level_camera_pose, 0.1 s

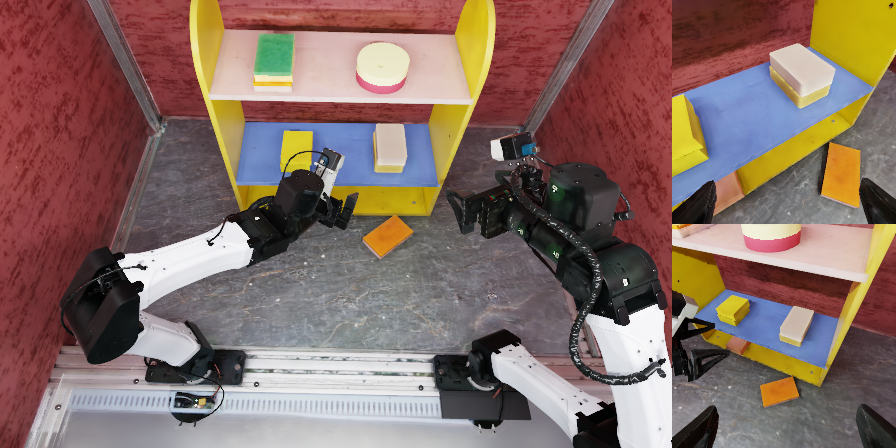R 238 522 397, -37 42 83, 91 0 40, 90. L 11 682 510, 46 42 78, 85 3 -52, 91. Camera 923, 2 85 53, 100 -2 0
R560630349463542583591500540090 L503670378546542578585503448091

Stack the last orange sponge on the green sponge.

R560630349463542583591500540091 L508677377553540575581502442091
